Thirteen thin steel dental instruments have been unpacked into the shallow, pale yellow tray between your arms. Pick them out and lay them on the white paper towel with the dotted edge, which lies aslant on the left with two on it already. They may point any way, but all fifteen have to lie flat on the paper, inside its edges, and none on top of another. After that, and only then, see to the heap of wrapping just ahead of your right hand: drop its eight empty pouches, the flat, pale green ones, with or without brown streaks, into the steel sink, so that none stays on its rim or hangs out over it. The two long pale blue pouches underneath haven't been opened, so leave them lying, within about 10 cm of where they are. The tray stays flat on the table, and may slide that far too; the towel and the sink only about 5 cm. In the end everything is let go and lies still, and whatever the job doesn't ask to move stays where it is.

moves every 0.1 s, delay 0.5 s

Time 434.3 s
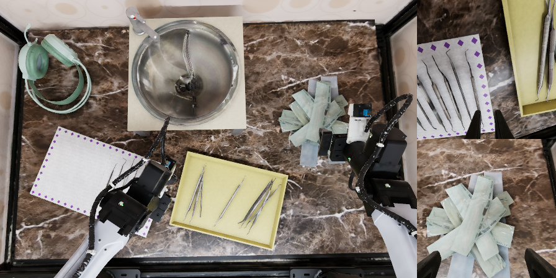C582 R577699283501579562600497501094 L459708239504600505586499449014

L542500497501499502500
L541500497501500502500
L540500496501500502500
L536501495501500502500
L531501496
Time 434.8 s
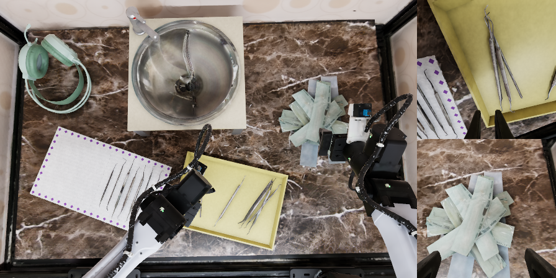C582 R577699283501579562600497501094 L477709237505600505584499446014

L525502497501499502500
L515501499
L512501499501499502500
L511501499
L512502499
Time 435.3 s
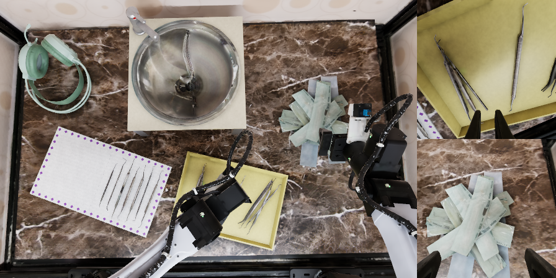C582 R577699283501579562600497501094 L494708234506600505582498442014

L511502498501500502500
L510502499
L509502499
L509502499502500502500
L508502499
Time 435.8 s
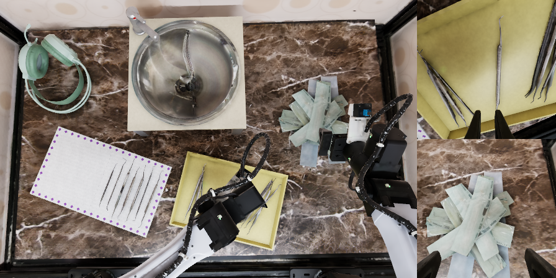C582 R577699283501579562600497501094 L500708234506600505582498442014

L506502499
L503502500
L501502501
L501502501
L501502501
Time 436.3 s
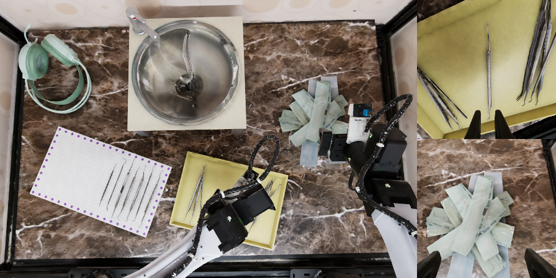C582 R577699283501579562600497501094 L504708233505600505581499442014

L501502501
L501502501
hold
hold
hold
hold
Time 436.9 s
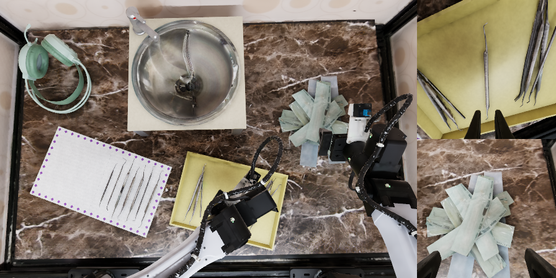C582 R577699283501579562600497501094 L505709233504600506581500442014

hold
hold
L502510503499499500507
L503519506499498500507
L504524508499497500500
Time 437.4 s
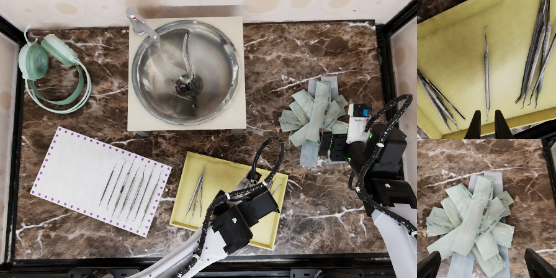C582 R577699283501579562600497501094 L505709233504600507582501442014

L504517508
L503514505
L502512504
L500514503
L497517501
L495517500
L496516500
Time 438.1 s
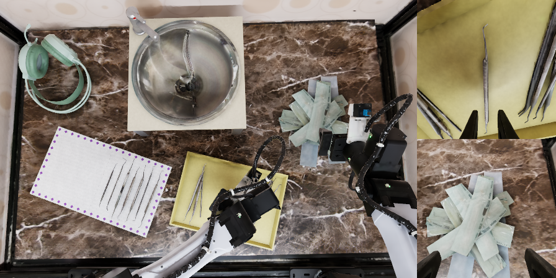C582 R577699283501579562600497501094 L506715234502600506582502443020

L496515501
L496516500
L496513500
L495510500
L496507500
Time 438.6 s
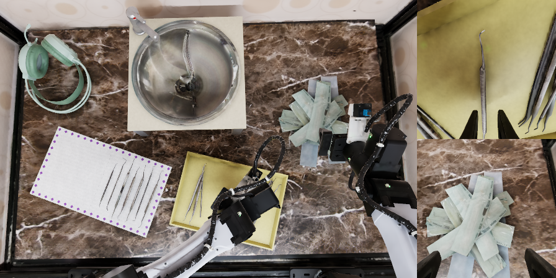C582 R577699283501579562600497501094 L507718234503600507582501443020

L495506500
L495506500
L495506500
L495506500
L497504500
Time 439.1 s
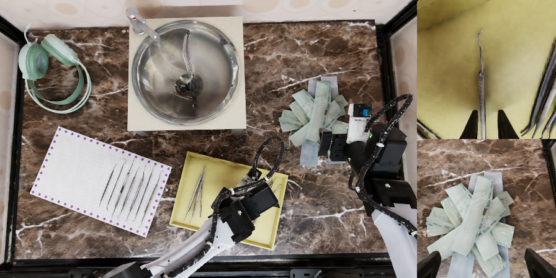C582 R577699283501579562600497501094 L507721235504600507582501443020

L499502500
hold
hold
hold
hold
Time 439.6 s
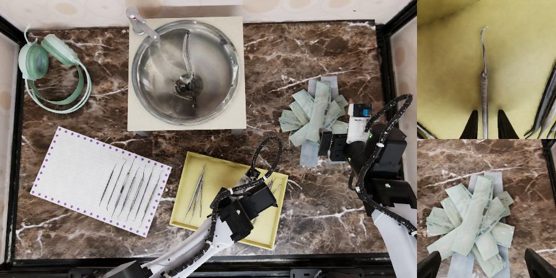C582 R577699283501579562600497501094 L506722235503600506583501444020

L499500499500500500479
L499500499500500500479
L500500499500500500494
L500499499500500500495
L500499500500500500495
L500499499500500500495
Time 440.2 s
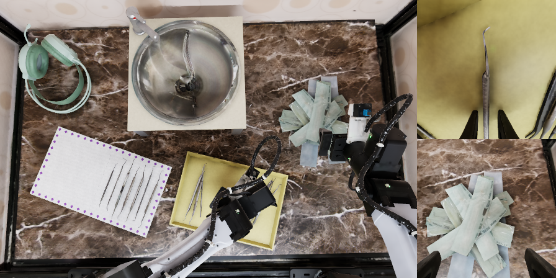C582 R577699283501579562600497501094 L506723235503600506583501444006

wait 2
L499485500
L499471500
L484459502500499500495
L471448506501498498495
L461454509502497497495
L454469508502498498495
L453487505501499500495
L455495504
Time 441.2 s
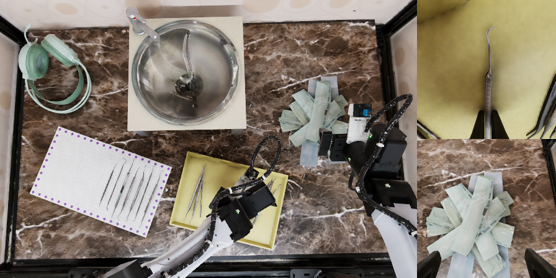C582 R577699283501579562600497501094 L505721234501600505583502444006

L458493507501501499495
L462489510503501497495
L464488511504501496495
L464490511504502496495
L463492511504502497495
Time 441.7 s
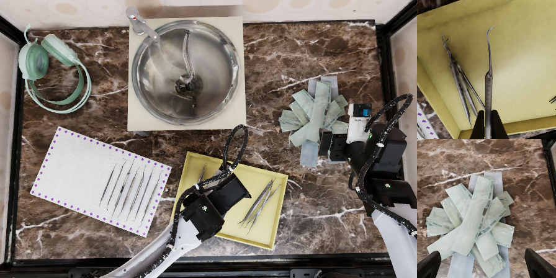C582 R577699283501579562600497501094 L486712237500600504587502451006

L462492511504502497495
L462492511504502497495
L462492511504502497495
L462493511504503498495
L462494510503503498495
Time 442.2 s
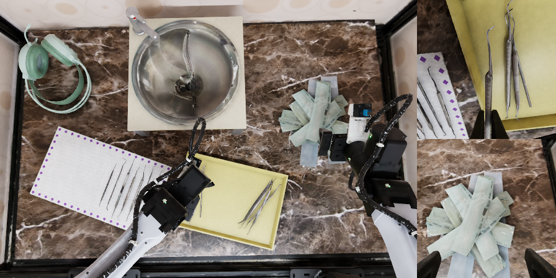C582 R577699283501579562600497501094 L467712240500600504590501456006

L462494510503503498495
L461494510504503498495
L461494510504504498495
L461494511504504499495
L461494511504504499495
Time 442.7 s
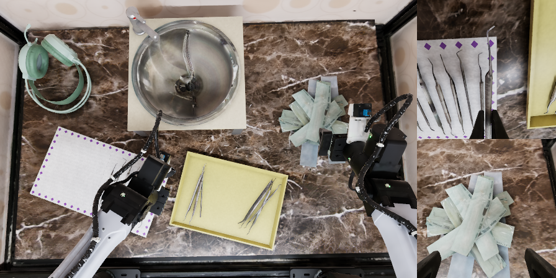C582 R577699283501579562600497501094 L449712243501600504592501460006

L460494511504504499495
L460495510504504499495
L462499511504504499495
L466503510504505500495
L472506510503505500495
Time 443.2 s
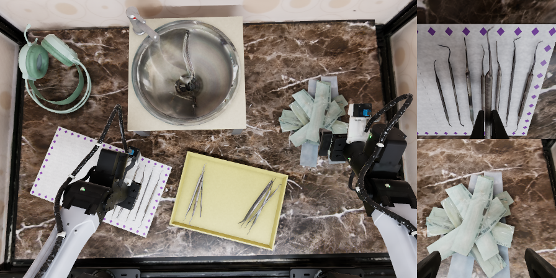C582 R577699283501579562600497501094 L431713246501600503594500465006

L478509509502505500495
L487506507502505500495
L493507507503505500495
L497509506503504499495
L498511506502503499495
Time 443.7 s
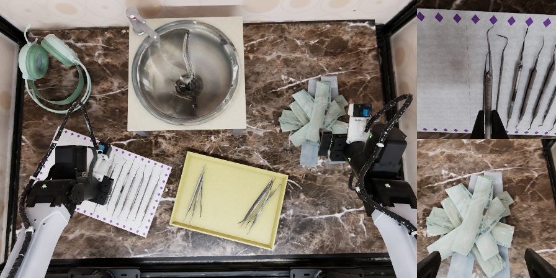C582 R577699283501579562600497501094 L415714248502600505595500468006

L498510506502503499495
L499508507502503500495
L498507507503503500495
L498508506502502500495
L498508505502502500495
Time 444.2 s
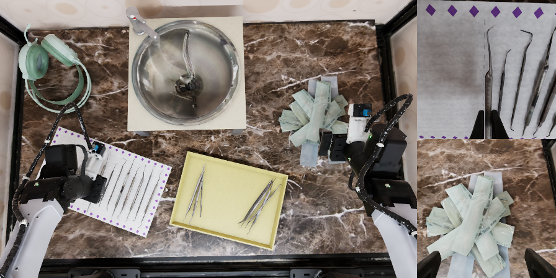C582 R577699283501579562600497501094 L411718249502600505594500466006

L498504506502502500495
L499501506502502500495
L499499506502502500495
L499499505502502500495
L499499505
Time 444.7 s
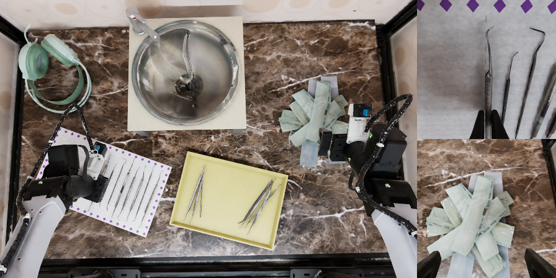C582 R577699283501579562600497501094 L411722249502600505594500466006

L499499504
L499499504
L500499503
L500499502
L500499502
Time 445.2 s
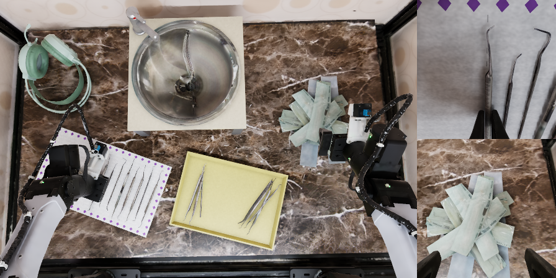C582 R577699283501579562600497501094 L411722249502600505594500466006

L500499502
L500499502
hold
hold
hold
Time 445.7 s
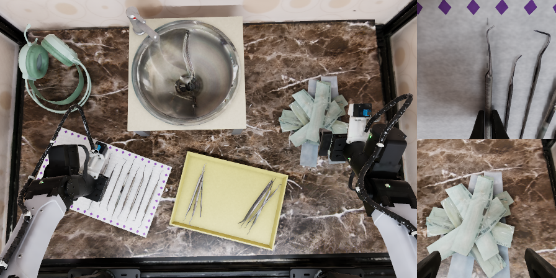C582 R577699283501579562600497501094 L411723250502600506593500464006

hold
hold
hold
L500499501501500500514
L500499501500500500511
L500499501500500500508
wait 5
L501486498
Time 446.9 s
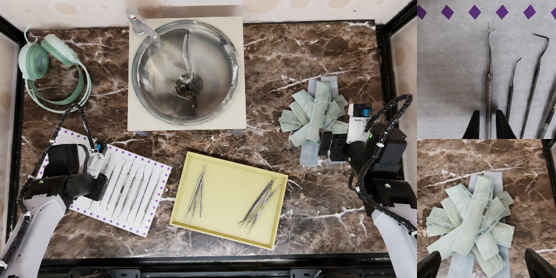C582 R577699283501579562600497501094 L410722251502600507593500464016

L501472498
L516461497
L532454495
L545467490500501500500
L547482487
L543495485498497501500
L541498487498495501500
L540497489500495501500
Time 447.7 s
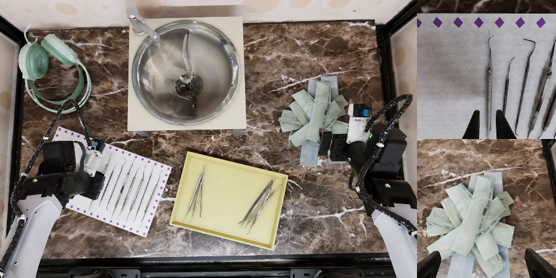C582 R577699283501579562600497501094 L414713252503600508593501463016

L539497490500495501500
L538497492501495502500
L539497494501495502500
L540498496501495502500
L540499497501494502500
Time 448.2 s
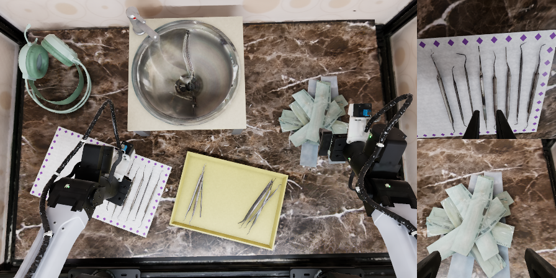C582 R577699283501579562600497501094 L435709248504600506591498458016

L539500496501494502500
L539499496501495502500
L539499497501495502500
L536499497501495502500
L530499497502495502500
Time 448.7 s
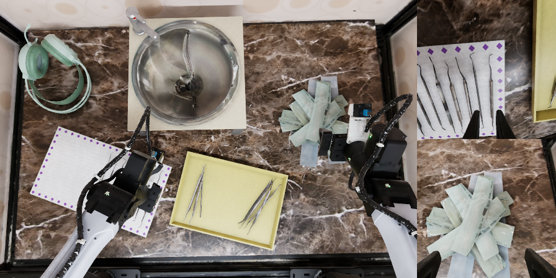C582 R577699283501579562600497501094 L453709244505600505590498457016

L523499497502496503500
L513499499501496503500
L510499500501496503500
L508500500501497503500
L509500498501498503500
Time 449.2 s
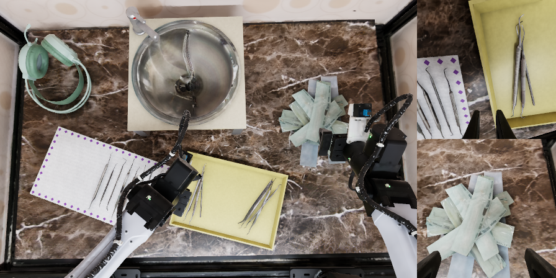C582 R577699283501579562600497501094 L470709242505600505590498457016

L509500498502499503500
L507499499502498502500
L506499500502498502500
L506499500502498502500
L506500500501499503500
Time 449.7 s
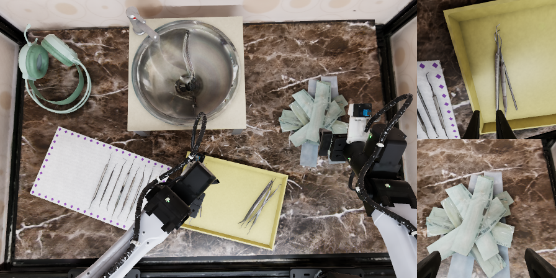C582 R577699283501579562600497501094 L477709241504600505591498459016

L503500500501499503500
L500500500501499503500
L498499500502499503500
L498499500502499502500
L498499500502499502500
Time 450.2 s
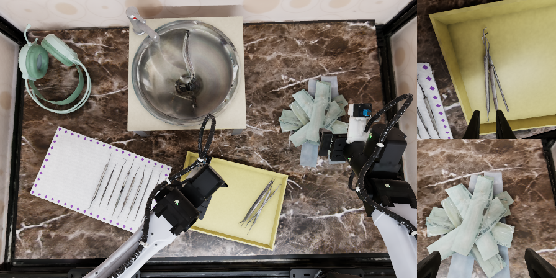C582 R577699283501579562600497501094 L481709240505600506591498459016

L498499500502499502500
L498499500
L498499500
L498499500
hold
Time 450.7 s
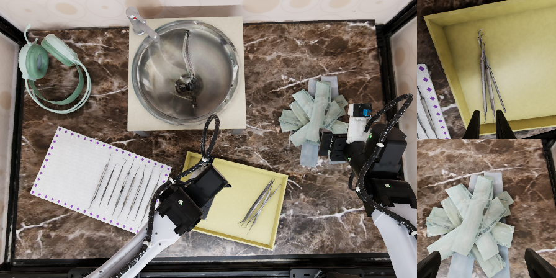C582 R577699283501579562600497501094 L481709240504600506591498459016

hold
hold
hold
L495506487500499500500
L489512474
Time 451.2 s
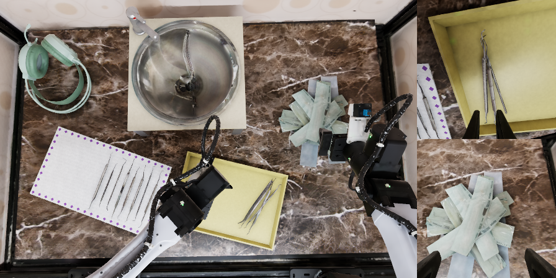C582 R577699283501579562600497501094 L481709241503600507592501460016

L489512474500498500500
L491510476501497498500
L496508483502496497500
L494510481502496497500
L496507486502497498500
L499509494502498498500
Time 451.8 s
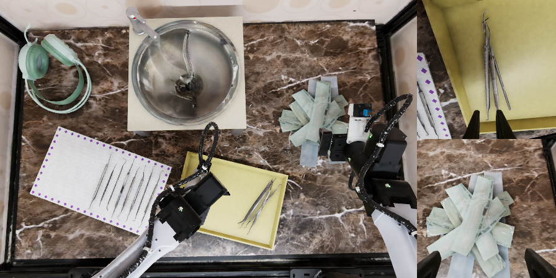C582 R577699283501579562600497501094 L477713233499600505592503460016

L502511500502498498500
L502513502
L501511501
L501511501
L500512500
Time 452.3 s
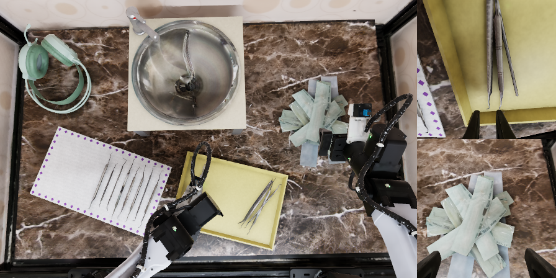C582 R577699283501579562600497501094 L474716226500600506593502463016

L499514499
L498515499
L498515499
L498515499
L498513499
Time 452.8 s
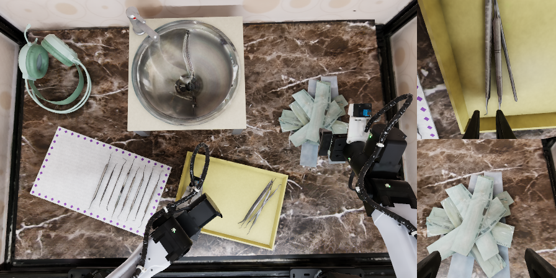C582 R577699283501579562600497501094 L475717227503600508593500464016

L498511499
L499509499
L498508499
L498508499
L498506499
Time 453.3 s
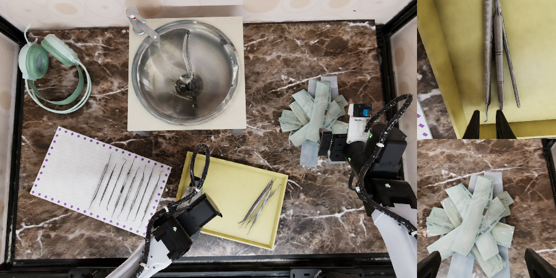C582 R577699283501579562600497501094 L475720227503600508593500464016

L499504499
hold
hold
hold
hold
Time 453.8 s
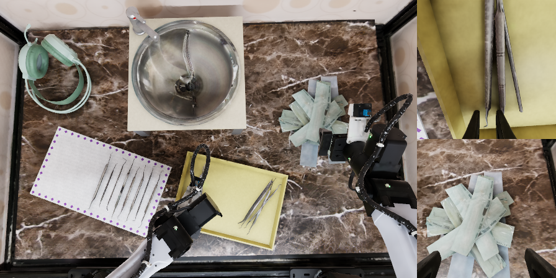C582 R577699283501579562600497501094 L475722227502600507593501464016

L499500504
L499500508
L499499512
L500498515
L502498518
L504498518
L504498514
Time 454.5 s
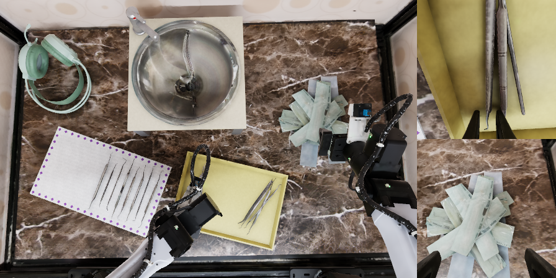C582 R577699283501579562600497501094 L475723227501600507593501464016

L504498513
L503498513
L504498513
L504498514
L504498515
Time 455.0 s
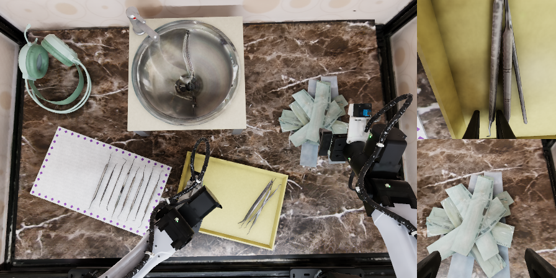C582 R577699283501579562600497501094 L475723231501600506593501464016

L504498514
L503499512
L502498509
L502499508
L502499508
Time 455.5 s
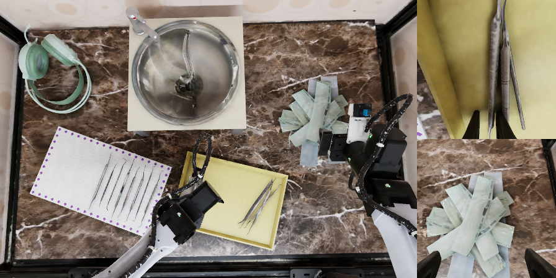C582 R577699283501579562600497501094 L476723233501600506593501464016

L502499508
L501499507
L501499504
L501499502
hold
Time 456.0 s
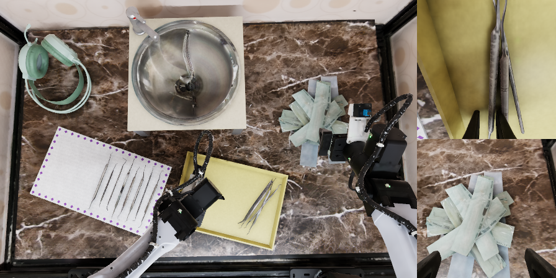C582 R577699283501579562600497501094 L477723234501600506593501464016

hold
hold
hold
hold
L500499500500500499484
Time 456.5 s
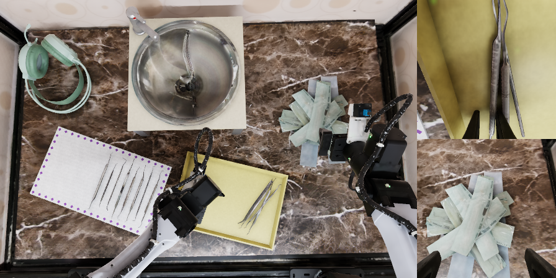C582 R577699283501579562600497501094 L477723236501600507593501463016

L500499500500500499484
L500499499500500500495
L500499498500500500495
L500499498500500500495
L500499498
L499499498
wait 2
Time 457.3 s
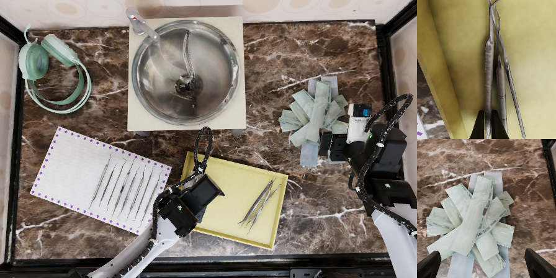C582 R577699283501579562600497501094 L477723236502600507593501464006

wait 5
L499485499
L499471500
L485460503
L471454507
L459468507
L454484505
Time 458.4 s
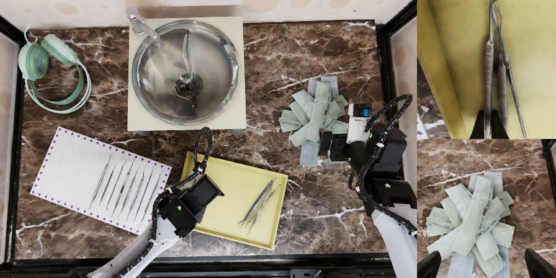C582 R577699283501579562600497501094 L477723236502600507593501464006

L455499500497504502495
L455506498496505502495
L458504500497505500495
L460502503498505499495
L462501504499505498495
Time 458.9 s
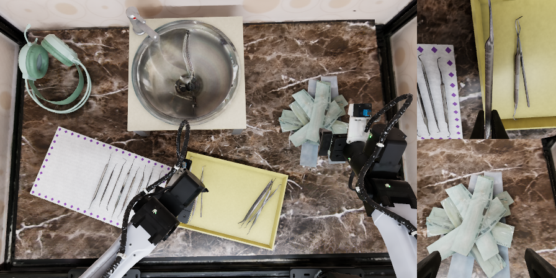C582 R577699283501579562600497501094 L466708240504599511595500467006

L462502504499505498495
L462502503499506498495
L462502504500506498495
L463502505500507498495
L463502506500507497495
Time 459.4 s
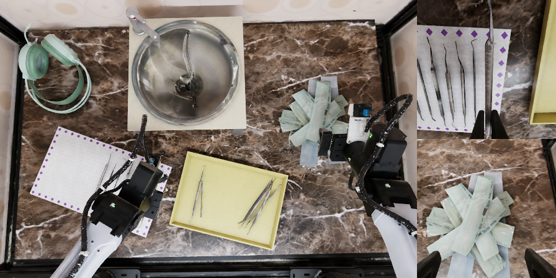C582 R577699283501579562600497501094 L445710241500600508595502469006

L463502507500507497495
L463502507501506497495
L464503508501507498495
L466508509501507497495
L469513510501507497495
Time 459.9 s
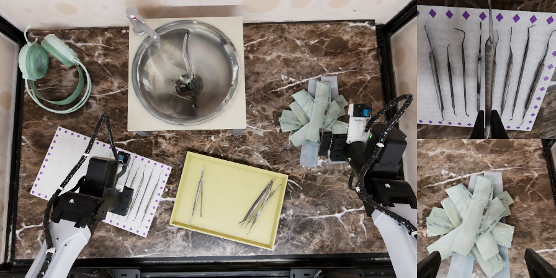C582 R577699283501579562600497501094 L427711242500600506595502469006

L474514511501506497495
L480512513502506497495
L489507512502506498495
L495509512503505498495
L499511512503504498495
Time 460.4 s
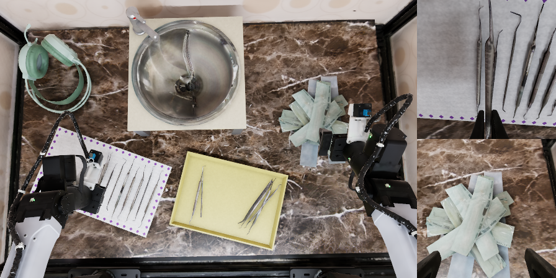C582 R577699283501579562600497501094 L409713243500600505595502469006

L500514510502502497495
L500515507501502497495
L501515505501501497495
L501514505501501497495
L501514505501501497495
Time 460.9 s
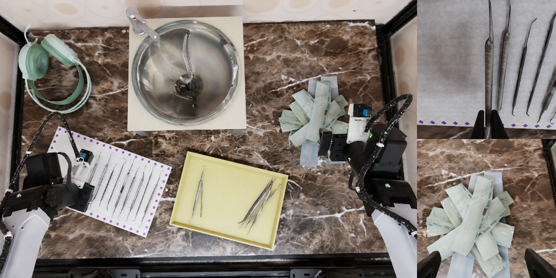C582 R577699283501579562600497501094 L403716245500600506594502465006

L501514505501501497495
L502511505501501497495
L503508505501501497495
L503505505501501497495
L503505504500501497495
